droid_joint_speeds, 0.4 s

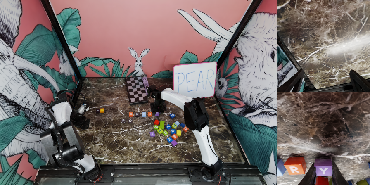R joints 33 135 111 -68 1 33, 377 -62 20, -2 -1 -100, 0 -100 1, 28. L joints 29 88 64 -62 3 47, 248 424 100, 8 -3 -100, -34 -94 0, 92. Camera -123 87 863, 64 -2 -77, -1 -100 2

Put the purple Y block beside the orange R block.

[0.00, -0.01, 0.01, -0.03, -0.02, 0.00, 0.58, 0.00, 0.00, 0.00, 0.00, 0.00, 0.00, 0.00]
